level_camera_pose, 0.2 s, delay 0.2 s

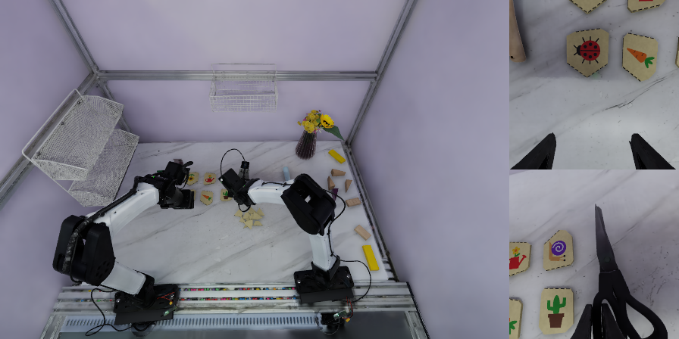R -54 837 562, -6 73 68, 99 14 -7, 8. L -281 800 460, -3 95 31, 100 2 3, 70. Camera 904, 0 79 62, 100 0 0
R486709390494573568599514493008 L430700365497595531600502503070

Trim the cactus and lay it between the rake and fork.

R487717390502577564599507488000 L419696358500595532600500501070
